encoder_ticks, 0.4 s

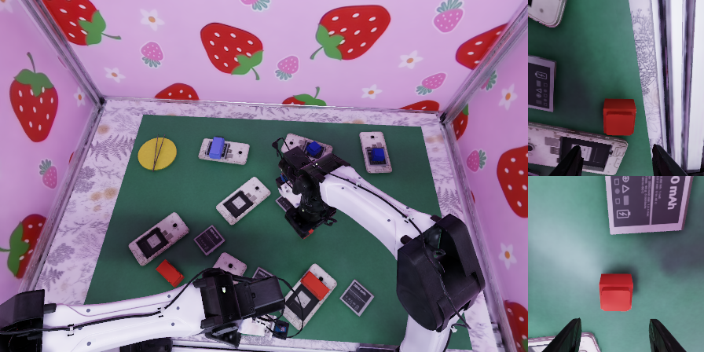R joints 35 114 87 -65 0 -5, 301 -98 64, -2 -1 -100, 63 -77 0, 56. L joints -71 88 56 -58 0 33, 81 68 67, 0 0 -100, -97 24 0, 56. Camera 26 -3 805, 48 2 -88, 4 -100 0
2450,3340,3036,1306,2052,1985,56,1243,3044,2684,1388,2042,2419,56

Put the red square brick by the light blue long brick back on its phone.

2449,3342,3044,1299,2053,1987,56,1239,3067,2643,1469,2041,2427,56
